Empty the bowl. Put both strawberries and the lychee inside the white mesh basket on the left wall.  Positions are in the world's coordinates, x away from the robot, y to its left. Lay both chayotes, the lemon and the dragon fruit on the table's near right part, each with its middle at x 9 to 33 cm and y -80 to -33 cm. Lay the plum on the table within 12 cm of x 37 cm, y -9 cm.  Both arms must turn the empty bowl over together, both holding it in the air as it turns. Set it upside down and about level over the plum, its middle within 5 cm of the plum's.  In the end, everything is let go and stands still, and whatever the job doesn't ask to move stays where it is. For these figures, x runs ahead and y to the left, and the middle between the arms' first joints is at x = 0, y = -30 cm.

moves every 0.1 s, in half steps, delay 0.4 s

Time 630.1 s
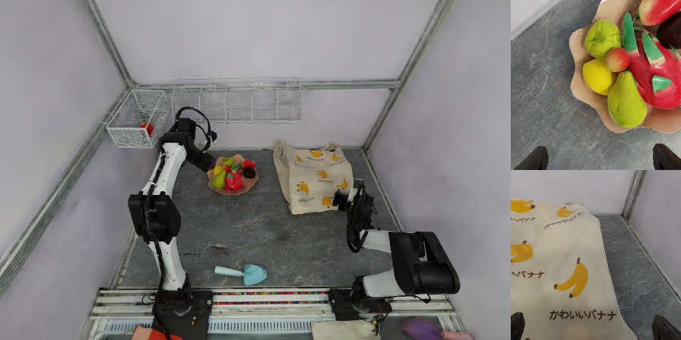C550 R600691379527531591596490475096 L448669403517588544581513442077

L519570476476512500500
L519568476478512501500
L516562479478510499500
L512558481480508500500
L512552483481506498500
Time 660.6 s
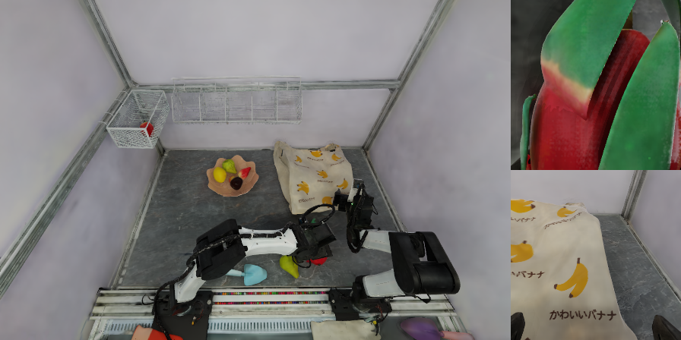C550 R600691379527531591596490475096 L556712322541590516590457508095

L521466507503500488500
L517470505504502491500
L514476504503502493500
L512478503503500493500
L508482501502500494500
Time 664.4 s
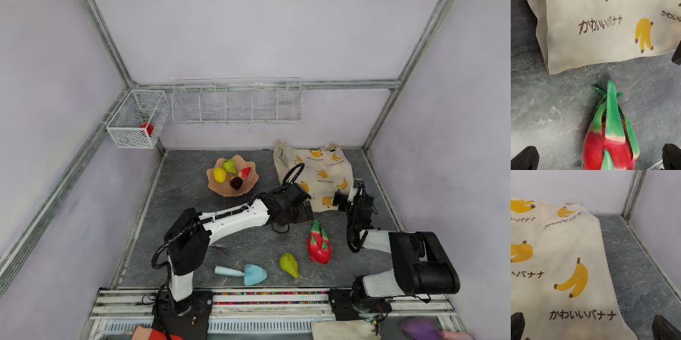C550 R600691379527531591596490475096 L539686351549581532586450496091

L437536560499510517500
L433538558499510517495
L433536558499510517495
L432536556497510516500
L432536551497512516500
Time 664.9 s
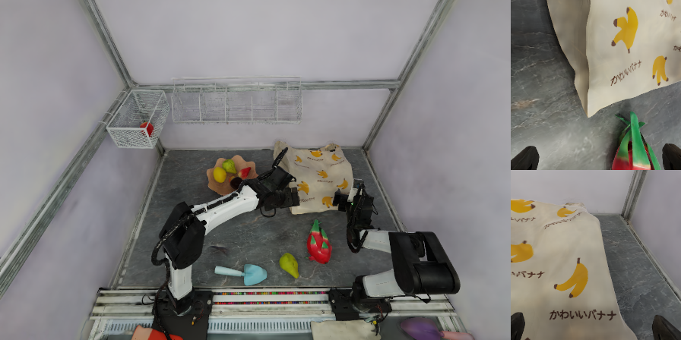C550 R600691379527531591596490475096 L528684366544582536589455491091

L430536550495512515500
L429536548495512515500
L426536544495510515495
L425536542496510514495
L424536539494510513500
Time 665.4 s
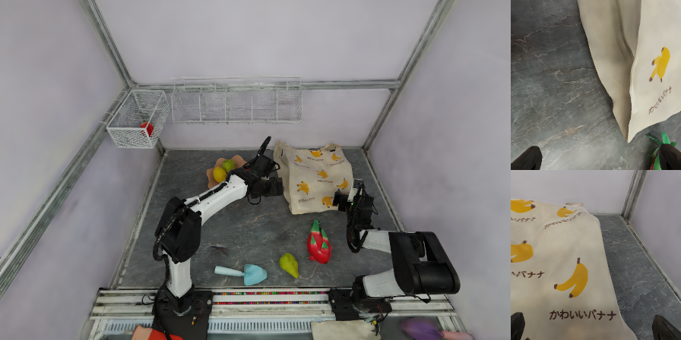C550 R600691379527531591596490475096 L515684378540583539592462488087

L422536538494512513500
L420534537494512513500
L420536533494512513500
L422536529493512512500
L429534523492510509500
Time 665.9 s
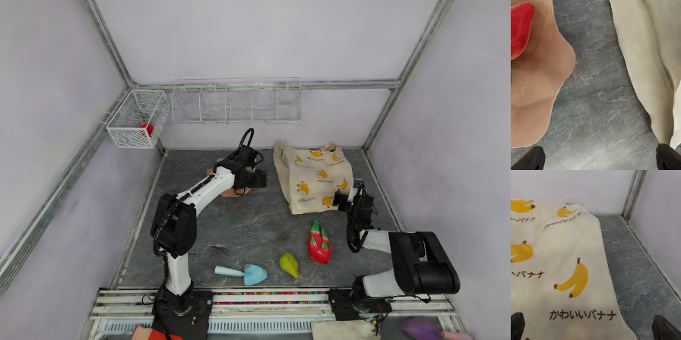C550 R600691379527531591596490475096 L499684388534584541594469485082

L440534518492510508500
L451534512491510505500
L466536507489508504500
L473534506490508502495
L477534503490506502495
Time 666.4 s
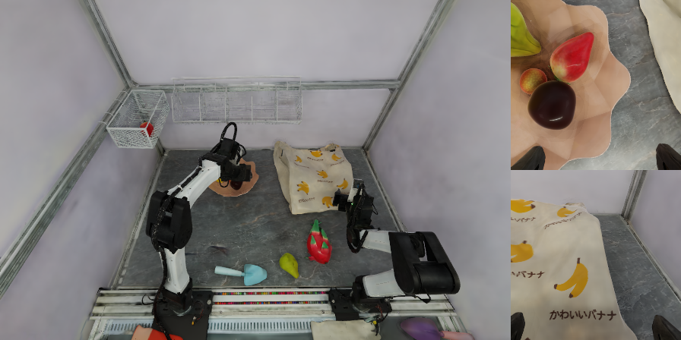C550 R600691379527531591596490475096 L483684396529586543595477482082

L478534501490506502500
L480534502489504500500
L481532503489504500500
L481532503489504500500
L481534503489502500500
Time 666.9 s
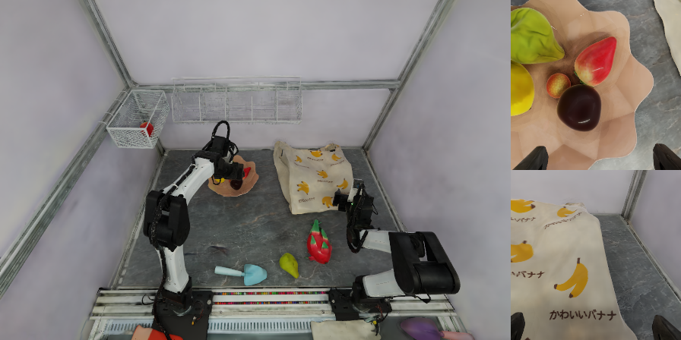C550 R600691379527531591596490475096 L476684398527586543596480479078

L485534500489502500500
L491536500490502498500
L496534498490502498500
L496534498488502497500
L497536497488502497500
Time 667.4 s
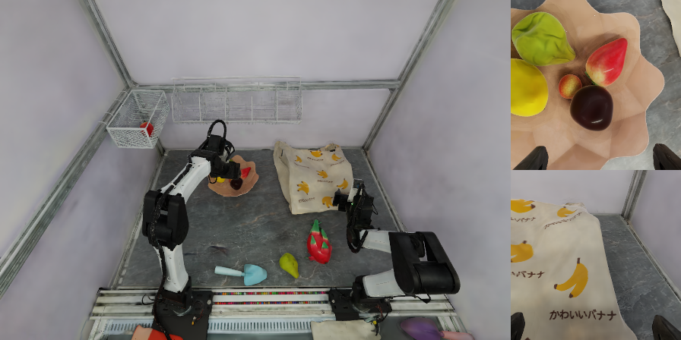C550 R600691379527531591596490475096 L472684399526586543596482478078

L499534497488500497500
L499530497490500498500
L500520496494500498500
L499506497
hold
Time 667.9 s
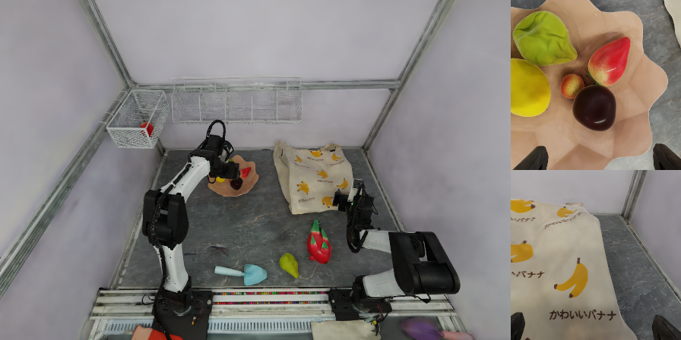C550 R600691379527531591596490475096 L472685399527587542596482477078

hold
hold
hold
L502514501497500501500
L506526502
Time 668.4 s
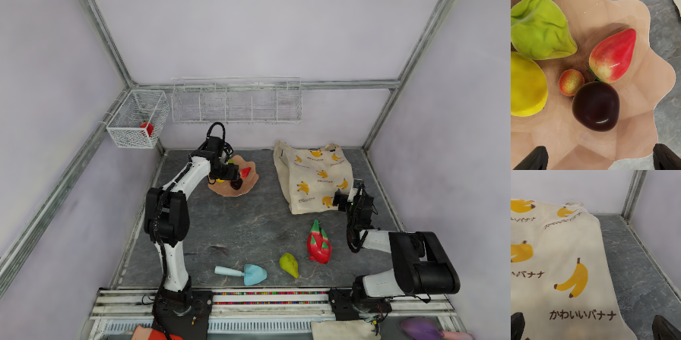C550 R600691379527531591596490475096 L472688399528588539595480478078

L511550509490502502500
L518576514485502504500
L522586520485504504500
L523570523489504504500
L524540526495504502500
L527522527
